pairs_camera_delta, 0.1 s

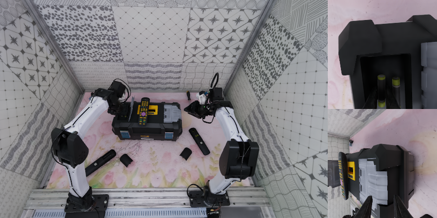R 137 11 851, -66 7 75, 69 45 57, 30. L -244 22 878, 1 32 95, 100 8 -4, 9. Camera 896, 2 -60 -80

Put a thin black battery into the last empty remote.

R: position x=+0 y=+0 z=+0 rotation rx=+0.0 ry=+0.1 rz=+0.0 grip=-1 | L: position x=+3 y=-7 z=-12 rotation rx=-0.4 ry=+0.0 rz=-0.1 grip=-9
